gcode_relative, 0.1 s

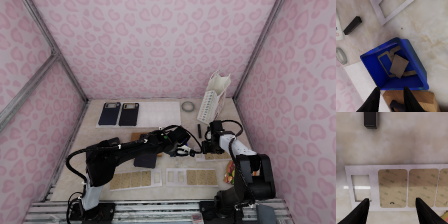R 290 -297 48, 23 1 -97, 3 -100 -1, 67. L 296 -101 100, 44 -23 -87, -78 38 -49, 36. Camera -118 -55 890, 64 0 -77, -1 -100 0

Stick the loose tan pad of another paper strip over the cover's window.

T1 G91 G1 X0.4 Y0.2 Z0.6 A0.0 B0.0 C0.0 S66.9
T2 G91 G1 X-11.6 Y-22.4 Z-7.3 A-2.5 B-4.8 C-2.2 S36.3
